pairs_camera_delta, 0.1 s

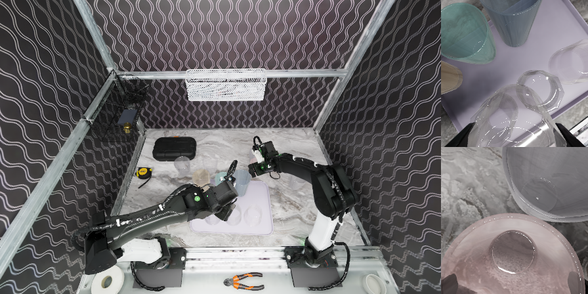R 200 114 975, -18 22 96, 92 -29 24, 93. L 8 225 734, 28 23 93, 81 45 -36, 70. Camera 881, -1 -63 -77

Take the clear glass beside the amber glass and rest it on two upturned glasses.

R: position x=-7 y=-22 z=+3 rotation rx=+2.8 ry=-1.0 rz=+0.8 | L: position x=+1 y=+5 z=+6 rotation rx=+0.1 ry=+0.4 rz=-0.5 grip=-2
